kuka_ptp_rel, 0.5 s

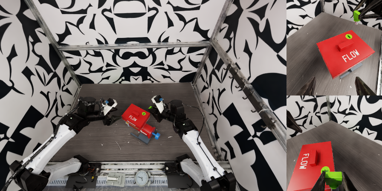R joints 17 55 50 -19 -32 -9, 275 -123 281, 58 73 -35, 77 -64 -6, 25. L joints -27 63 60 -32 31 19, 252 80 268, 39 -77 -51, -88 -47 3, 63. Camera -133 -87 921, 62 1 -78, 0 -100 -2

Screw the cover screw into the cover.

R: PTP_REL {A1 5.07, A2 1.36, A3 -11.55, A4 18.18, A5 3.44, A6 2.77}
R: GRIP(0.4)
L: PTP_REL {A1 0.14, A2 -0.02, A3 -0.17, A4 0.22, A5 0.17, A6 -0.04}
L: GRIP(63.4)
